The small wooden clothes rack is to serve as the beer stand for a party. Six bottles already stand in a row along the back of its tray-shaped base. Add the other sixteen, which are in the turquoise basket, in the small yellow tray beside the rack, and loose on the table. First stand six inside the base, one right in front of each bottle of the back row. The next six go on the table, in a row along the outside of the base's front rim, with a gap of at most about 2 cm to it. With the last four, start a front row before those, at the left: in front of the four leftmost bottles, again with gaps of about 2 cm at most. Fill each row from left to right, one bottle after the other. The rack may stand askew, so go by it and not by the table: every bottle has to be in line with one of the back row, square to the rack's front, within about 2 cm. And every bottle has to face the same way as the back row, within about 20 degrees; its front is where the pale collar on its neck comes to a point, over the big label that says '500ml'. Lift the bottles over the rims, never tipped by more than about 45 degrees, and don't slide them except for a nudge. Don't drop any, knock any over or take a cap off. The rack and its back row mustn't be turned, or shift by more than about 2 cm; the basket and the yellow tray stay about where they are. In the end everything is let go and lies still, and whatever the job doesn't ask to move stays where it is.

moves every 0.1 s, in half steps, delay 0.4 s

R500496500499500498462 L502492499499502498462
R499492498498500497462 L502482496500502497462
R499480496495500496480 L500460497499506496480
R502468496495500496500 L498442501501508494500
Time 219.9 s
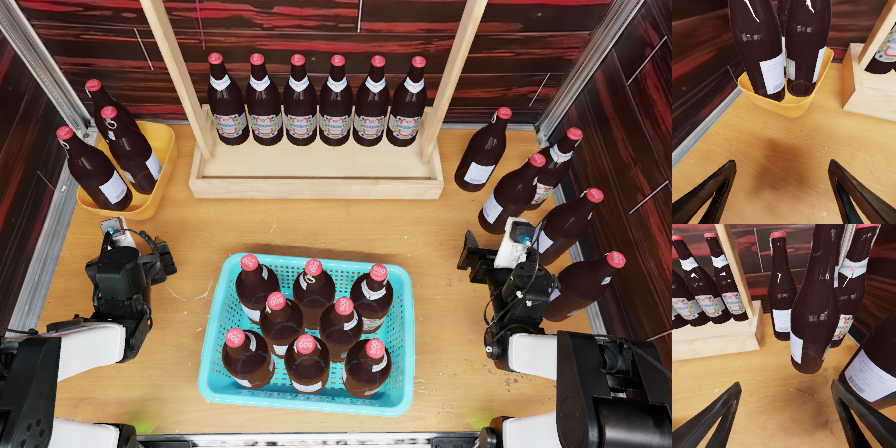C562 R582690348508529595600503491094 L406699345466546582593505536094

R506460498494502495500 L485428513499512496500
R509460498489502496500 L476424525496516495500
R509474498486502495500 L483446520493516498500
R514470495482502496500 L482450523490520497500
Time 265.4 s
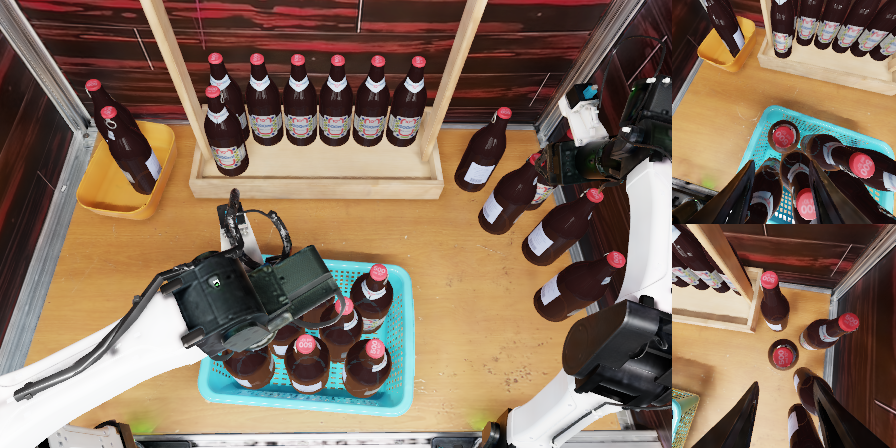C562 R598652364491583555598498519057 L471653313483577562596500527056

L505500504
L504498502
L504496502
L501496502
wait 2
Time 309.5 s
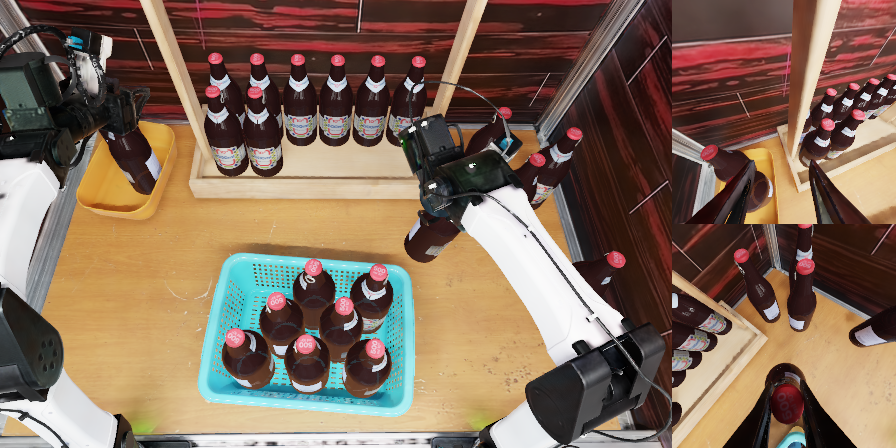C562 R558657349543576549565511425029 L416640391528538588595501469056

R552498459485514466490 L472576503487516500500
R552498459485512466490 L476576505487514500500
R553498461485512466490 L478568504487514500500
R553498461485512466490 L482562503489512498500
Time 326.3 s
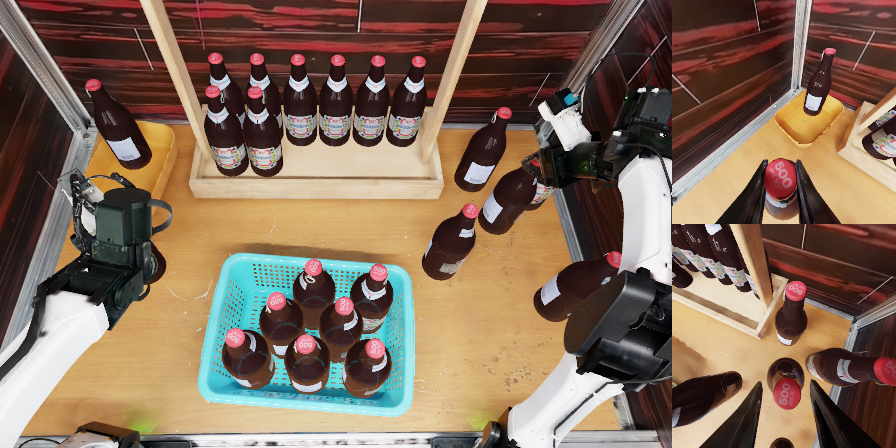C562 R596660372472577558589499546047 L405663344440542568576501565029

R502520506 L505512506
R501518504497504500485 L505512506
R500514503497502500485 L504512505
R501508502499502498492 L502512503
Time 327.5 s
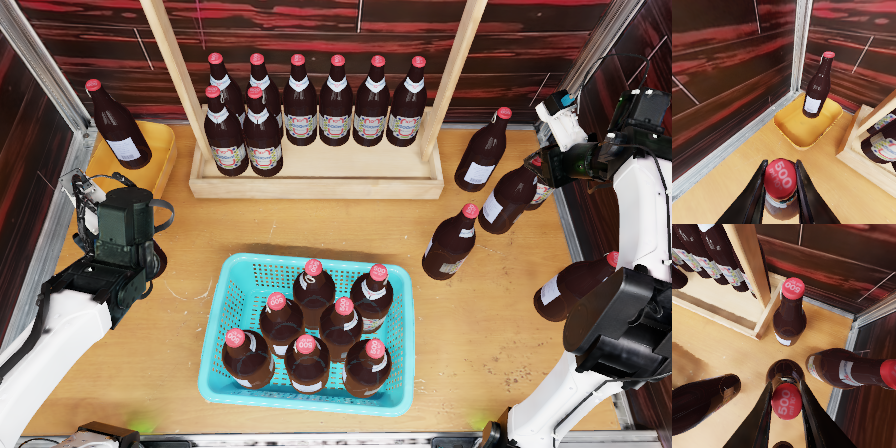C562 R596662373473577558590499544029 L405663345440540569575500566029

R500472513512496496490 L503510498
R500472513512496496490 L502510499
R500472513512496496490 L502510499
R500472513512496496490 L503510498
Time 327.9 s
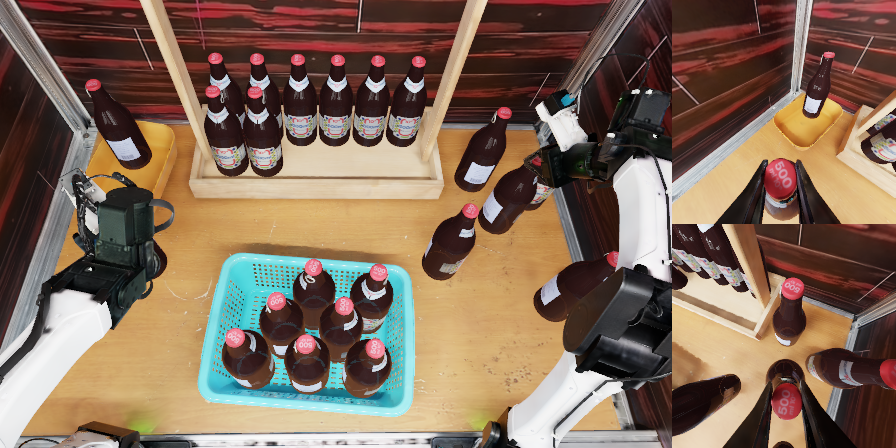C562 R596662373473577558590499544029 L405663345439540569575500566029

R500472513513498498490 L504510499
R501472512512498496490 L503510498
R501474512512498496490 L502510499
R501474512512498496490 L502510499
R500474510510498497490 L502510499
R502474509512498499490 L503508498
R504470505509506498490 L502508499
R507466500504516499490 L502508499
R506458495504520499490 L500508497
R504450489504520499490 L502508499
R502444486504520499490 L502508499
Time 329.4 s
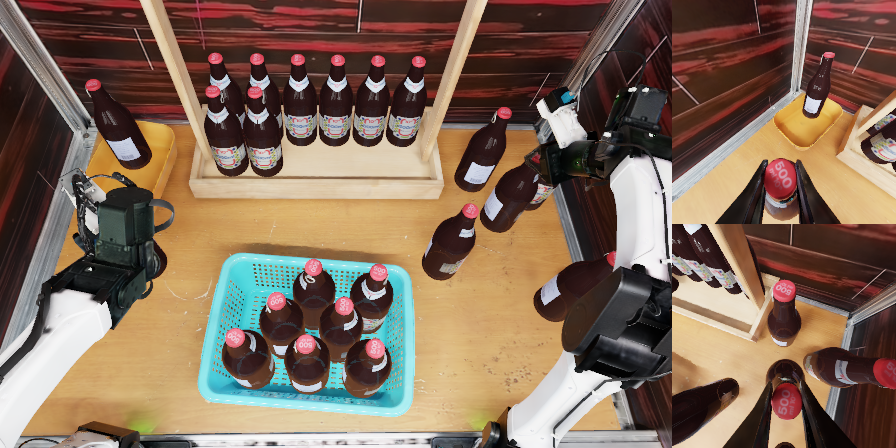C562 R596662375477577559592498538029 L405663345439540569575500566029

R492436466504514502490 L500508497
R490436470507510502490 L500508497
R489438476508508501490 L503508498
R490440480510506503490 L503508498
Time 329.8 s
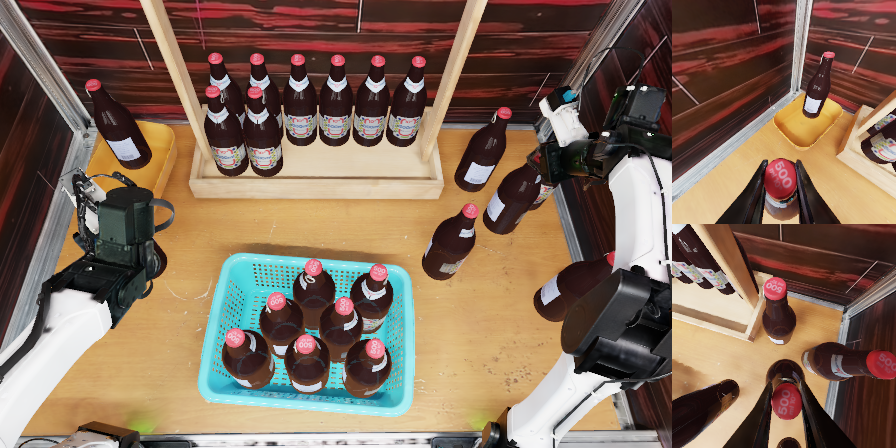C562 R598662374482579559595498532029 L405663345439540569575500566029

R490442480510504500490 L500508497
R490442480510504500490 L500506497
R491446482510502500490 L500506497
R493458488508502501490 L502506499
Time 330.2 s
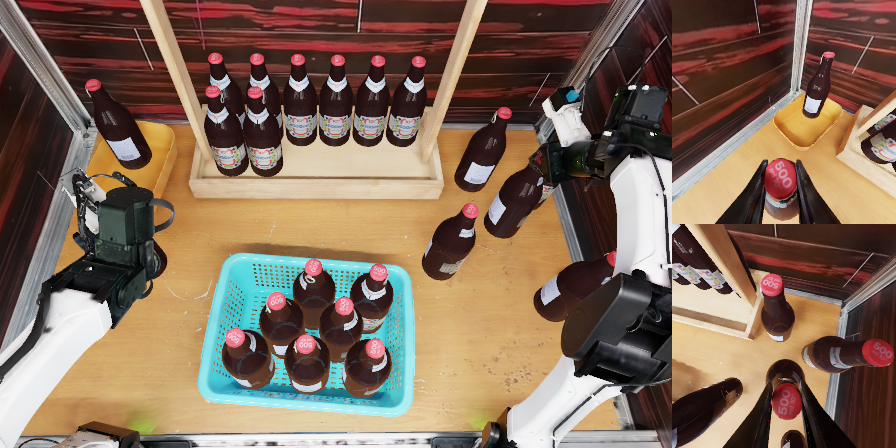C562 R598661372484580558596499528029 L405663345439540569575500566029

R496478495 L500506497
R498498504 L500506497
R500508507 L502506499
R500510507 L502506499
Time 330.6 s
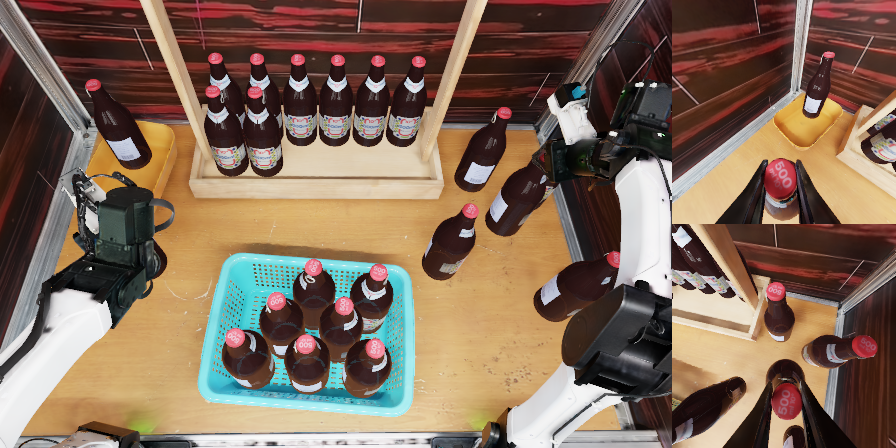C562 R597655370485578560596498527029 L405663345439540569575500566029

R500508507 L502506499
R500508507 L500506497
R500508507 L500506497
R501504504500502500490 L502506499497502500528
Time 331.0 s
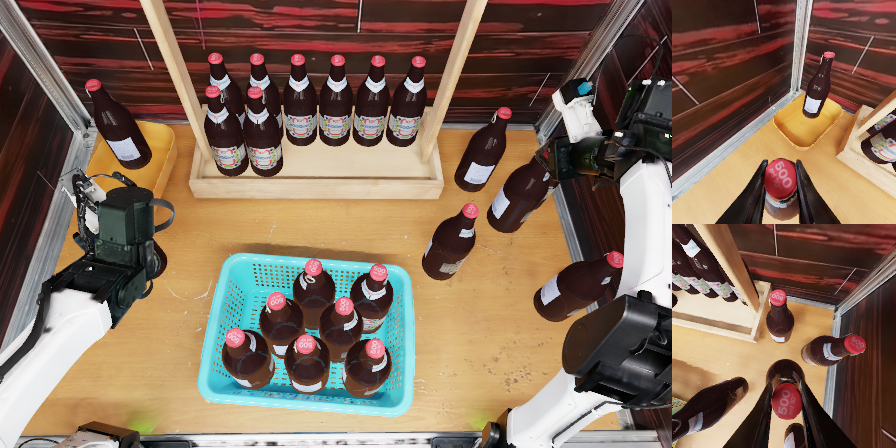C562 R596653369485577562597498526029 L405663345439540569575500566029

R502500499498508501490 L503506498497502500528
R505496494500516500490 L500506497496500501525
R509492488502524499490 L491492494499496508500
R513490478502536496490 L491472492503496510500
R520478470504546492490 L494456489504496512500
R525462464510556490490 L501440482504496512500
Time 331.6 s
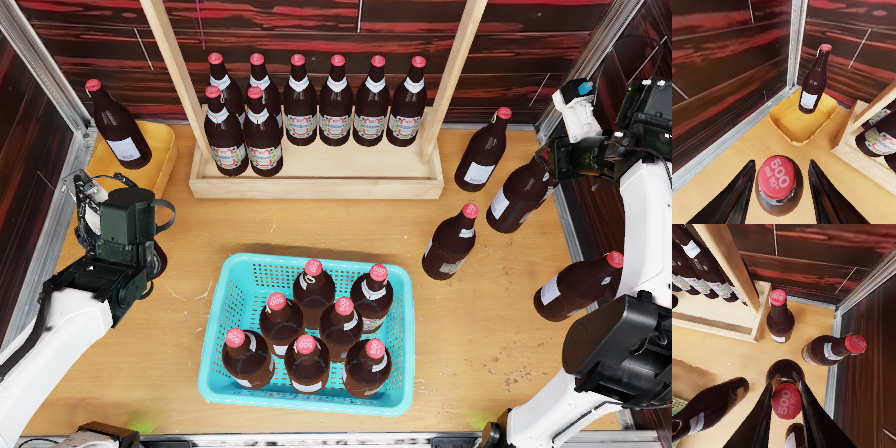C562 R596653369485577562597499525029 L407665345443544570577497564055

R531456465513562488490 L508422477506496511500
R535460464515568487490 L509410476509494508500
R539468466513570488490 L507412472508492507500
R543478464510572487490 L503428473506496508500
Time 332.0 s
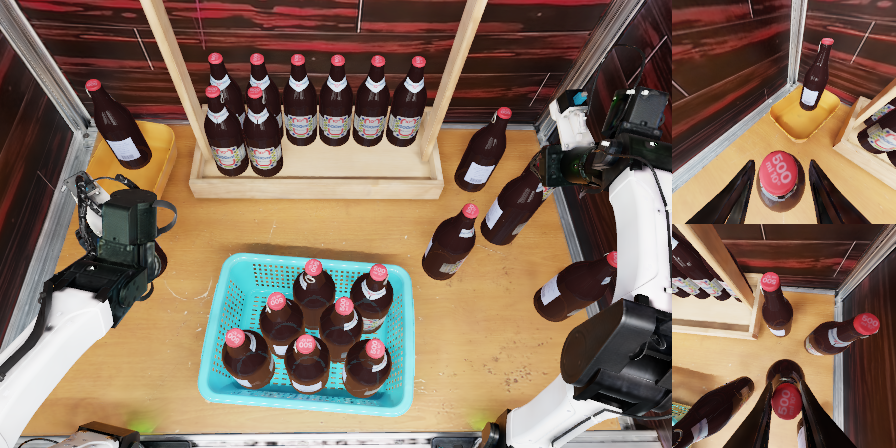C562 R595657366491581559599502512029 L407666344443545569577500564056

R547482460510574487490 L498442474506500508500
R550482456511574484490 L495454479506510508500
R550480450510576483490 L493460488509520508500
R551476448510576480490 L495470494507534510500
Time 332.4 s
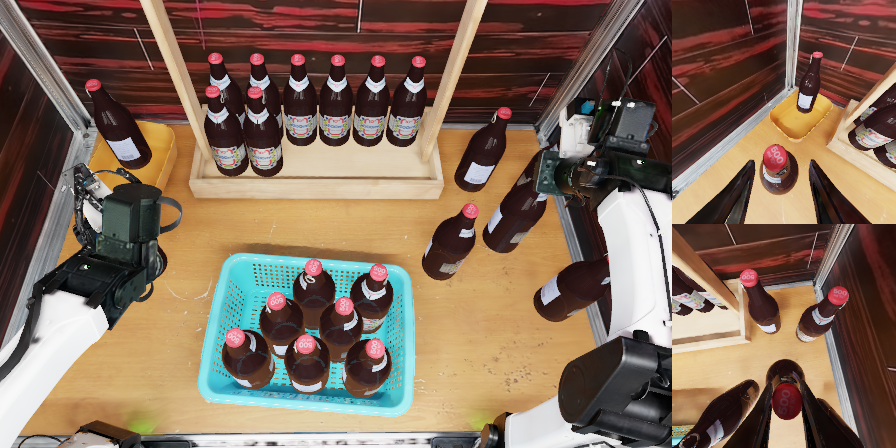C562 R595655360508580559599500486029 L411657342444544570578500563056

R552476442509578478490 L496478498508544511500
R549480439506572481490 L499474506511552512500
R546486434503568483490 L503470510514558509500
R542488436501562484490 L508468514517562510500
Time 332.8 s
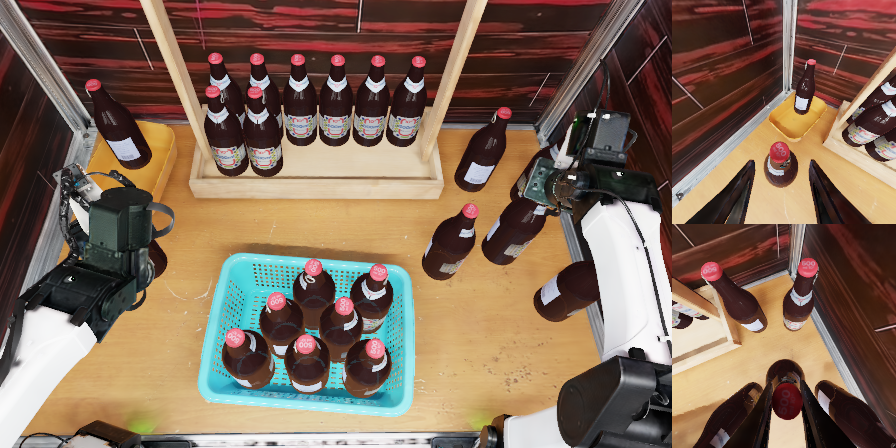C562 R596657354524581554592500460029 L411653339448542574581499558056

R538490440501556484490 L511470514519566509500
R534486448502548486490 L515472514520566510500
R533484453502542486490 L518470514520566510500
R534482458501536484490 L521466515523568511500
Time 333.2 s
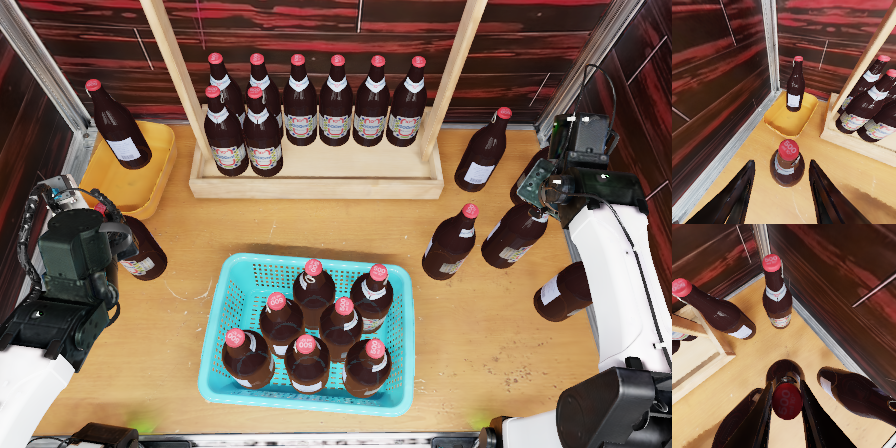C562 R596657350536580548579501438029 L408654337463541583591499541056

R536480461500532483490 L521466512523568511500
R538478464499526478490 L519470509524568509500
R541476467498522477490 L520476507523570511500
R540474470499520476490 L522474506520556510500
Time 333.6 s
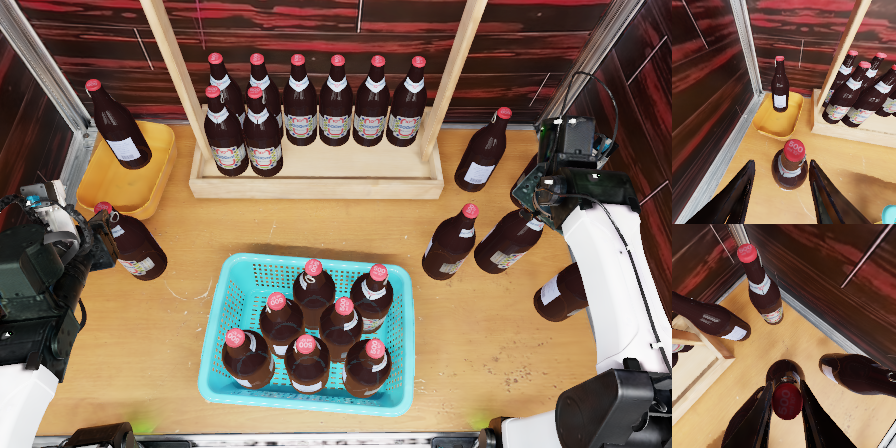C562 R595659347539582543569505428029 L405655337485539591598497518056

R541474472498518474490 L524470505521552512500
R541474472498518474490 L521464505524550512500
R540476473497516475490 L511460504524546512500
R537478475498514477490 L504458505525540514500
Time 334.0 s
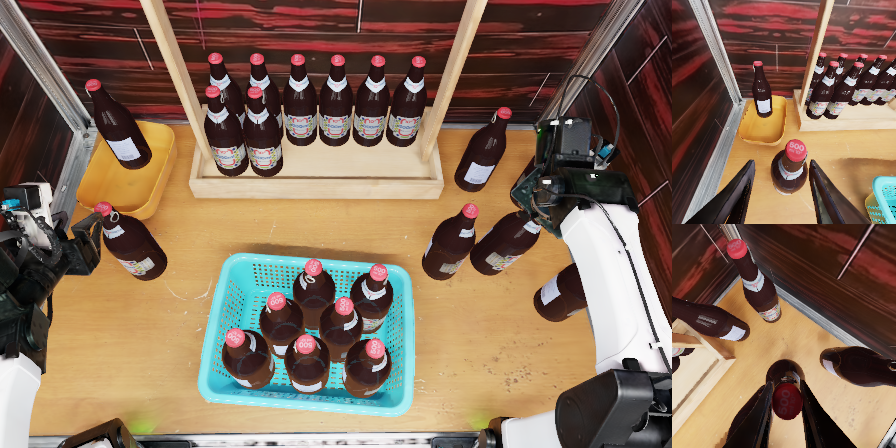C562 R594659346539582541565507424029 L404656338509536593600494493056

R531484482497512480490 L508454504525534514500
R527488490498510484490 L510456503523528515500
R521494495498508487490 L505460504521520515500
R516496498499506488490 L504462505518514514500
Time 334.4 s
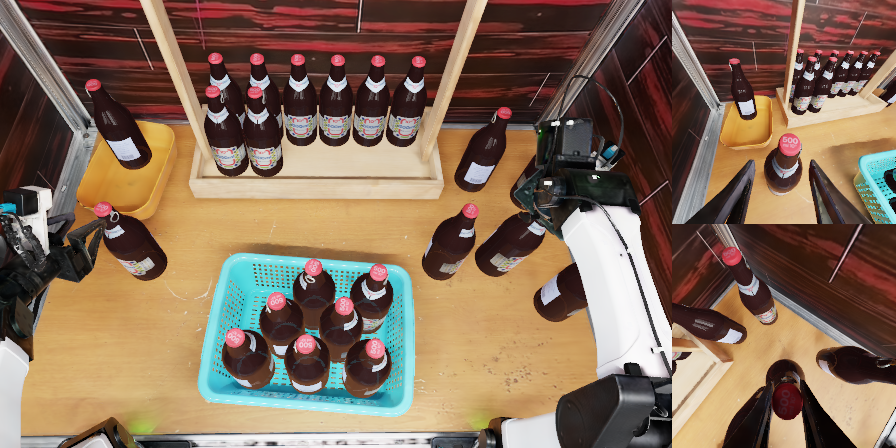C562 R596658344542581540563505422029 L405658337528533590596491473056

R512498499500504493490 L501464504515510514500
R507500500 L499466506515506514500
R504502502 L496470505514504512500
L496476505510502510500
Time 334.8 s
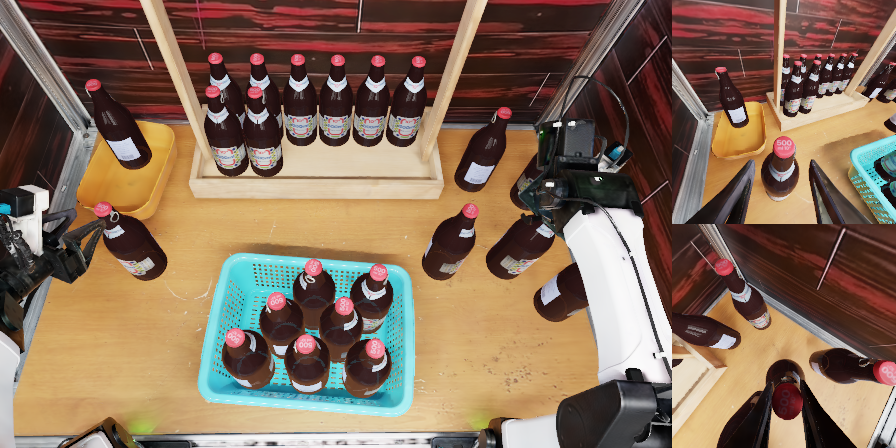C562 R598656343548579538561502420029 L406657337538529588592492463056

L497482502509502508500
L497486502506500505500
L498494501
hold
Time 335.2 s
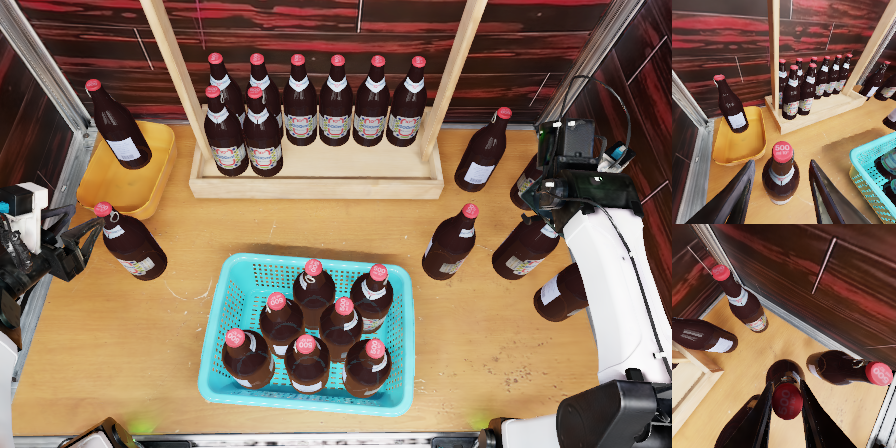C562 R599656342550578538559500420029 L406654337540527588592496460056

hold
hold
hold
hold
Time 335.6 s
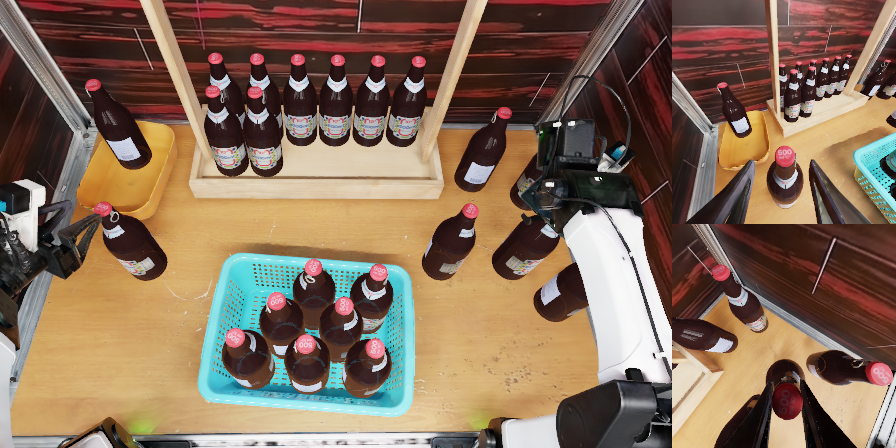C562 R599656342550578538559500420029 L406652338539525588591500459056

hold
hold
hold
hold
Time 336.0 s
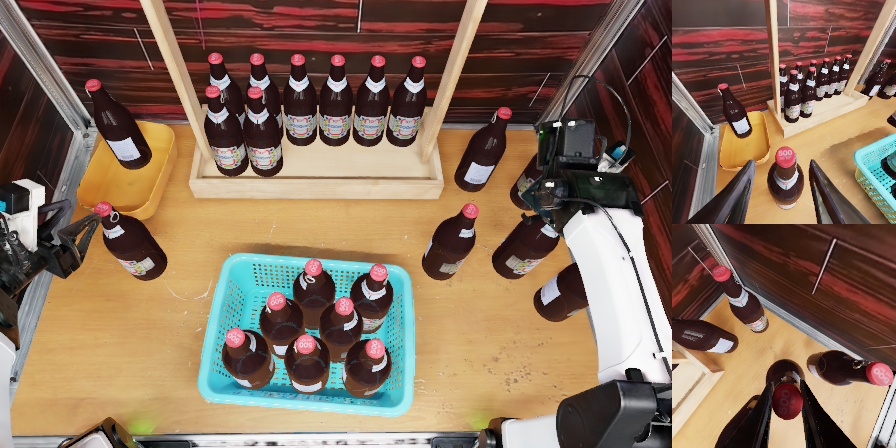C562 R599656342551578538559500420029 L406652338539525588591501459056

L500504500
L500504500
R487504502 L504510505500506500500
R476508505 L507514510500512500500
R465512506 L511524514500514500500
R459516508 L514530519500516500500
R465526506 L517530523501514502500
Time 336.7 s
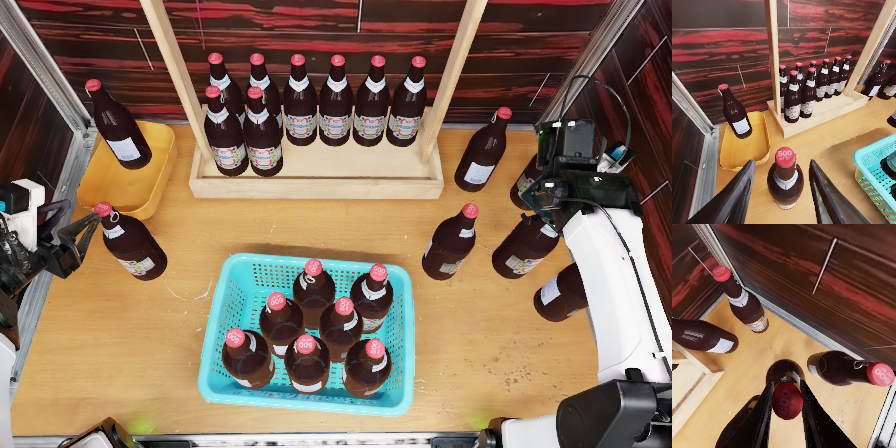C562 R599656342551578538559501420029 L406652338539525589591501459056

R476532501 L519530523502512503500
R492536496496506498490 L519534523502510503500
R501534494498506497490 L515536521502506503500
R505528496499506496490 L511534522
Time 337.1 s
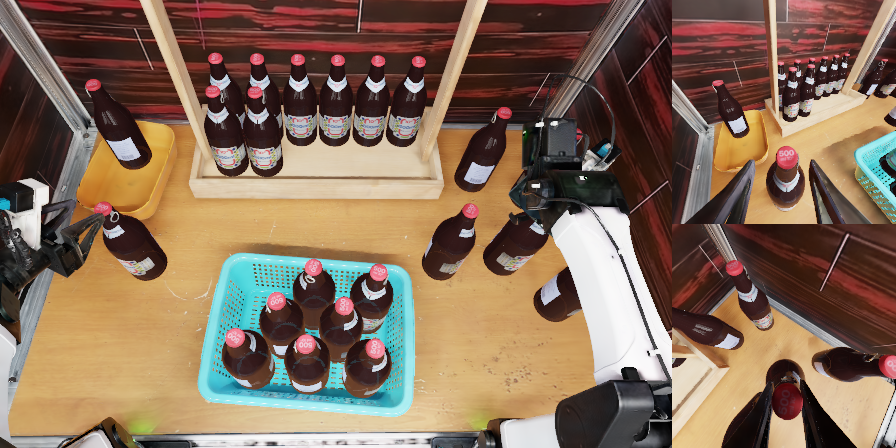C562 R594656344550577540561501421029 L406655340542526587590499456056

R503522500 L507530520
R503516500 L505524516501500502493
R500520497 L502520513500500500493
R498520494 L500516510499500498481
